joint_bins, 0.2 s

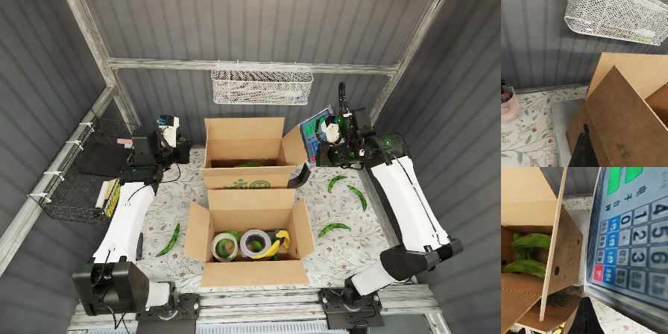R joints 17 90 115 -77 -3 16, 349 -184 366, 57 24 -79, 12 -97 -21, 0. L joints 2 80 77 -21 27 -7, 429 236 352, 82 -44 -36, -35 -89 29, 0. Camera -120 69 897, 63 -5 -77, -4 -100 3

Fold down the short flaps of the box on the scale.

131 141 134 132 128 129 0 126 139 156 97 135 129 0
